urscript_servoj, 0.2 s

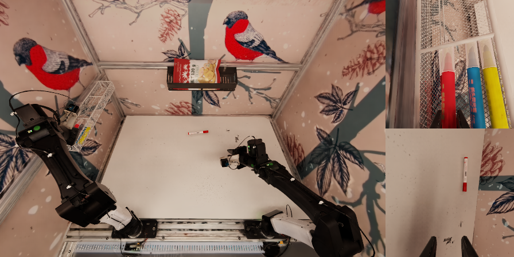R joints 19 67 41 -12 -13 -85, 319 -153 166, 64 47 -61, 64 13 76, 27. L joints 45 90 107 -64 12 54, 305 559 350, 61 33 -72, -7 -89 -46, 14. Camera -100 46 874, 64 0 -77, 0 -100 1
servoj([0.3378, 1.1715, 0.7113, -0.2026, -0.2325, -1.4791]) # right
rq_move(181) # right
servoj([0.7881, 1.5650, 1.8658, -1.1165, 0.2114, 0.9388]) # left
rq_move(216) # left

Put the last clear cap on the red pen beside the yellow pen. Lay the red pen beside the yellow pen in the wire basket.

rq_move(179) # right
servoj([0.7845, 1.5741, 1.8757, -1.1309, 0.1969, 0.9383]) # left
rq_move(255) # left
